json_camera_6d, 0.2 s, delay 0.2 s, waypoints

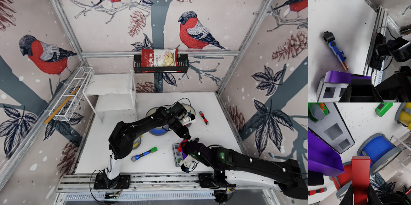R 176 252 735, -36 -3 93, -82 -46 -34, 21. L 197 203 740, 66 67 33, 27 20 -94, 25. Camera 879, 0 -65 -76
{"right": {"position": [0.176, 0.252, 0.735], "rotation": [-0.441, 0.887, -0.140, -0.821, -0.461, -0.338], "gripper": 0.021}, "left": {"position": [0.197, 0.203, 0.740], "rotation": [0.698, -0.715, 0.043, 0.267, 0.204, -0.942], "gripper": 0.025}}

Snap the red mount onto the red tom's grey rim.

{"right": {"position": [0.173, 0.248, 0.732], "rotation": [-0.452, 0.882, -0.132, -0.806, -0.467, -0.364], "gripper": 0.000}, "left": {"position": [0.193, 0.202, 0.739], "rotation": [0.716, -0.698, 0.003, 0.263, 0.266, -0.928], "gripper": 0.000}}
